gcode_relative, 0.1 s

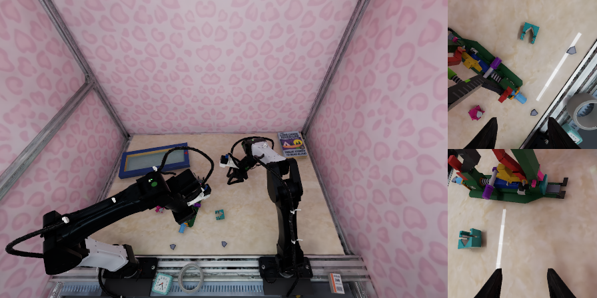R 361 -93 88, -24 66 -71, 96 5 -27, 48. L 161 66 196, 14 -17 -98, -87 -49 -4, 55. Camera -114 -80 884, 64 1 -77, 0 -100 -2

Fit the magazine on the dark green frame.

T1 G91 G1 X0.0 Y0.0 Z0.0 A0.0 B0.0 C0.0 S49.1
T2 G91 G1 X-1.7 Y-14.1 Z-2.1 A1.2 B0.9 C-2.0 S55.4
